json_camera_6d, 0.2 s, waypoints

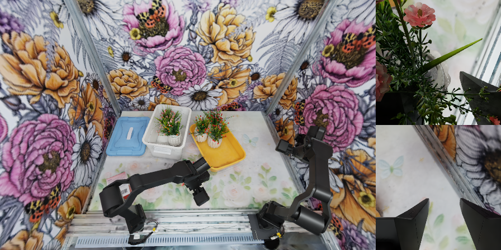R 529 148 802, 24 25 94, 86 39 -32, 43. L 51 320 792, 32 60 73, 42 60 -68, 40. Camera 882, 2 -65 -76
{"right": {"position": [0.529, 0.148, 0.802], "rotation": [0.444, -0.888, 0.121, 0.863, 0.388, -0.322], "gripper": 0.043}, "left": {"position": [0.051, 0.320, 0.792], "rotation": [0.850, -0.524, 0.061, 0.419, 0.600, -0.682], "gripper": 0.040}}

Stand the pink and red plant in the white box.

{"right": {"position": [0.530, 0.148, 0.802], "rotation": [0.443, -0.888, 0.121, 0.863, 0.387, -0.323], "gripper": 0.043}, "left": {"position": [0.051, 0.324, 0.796], "rotation": [0.847, -0.528, 0.060, 0.423, 0.602, -0.677], "gripper": 0.000}}
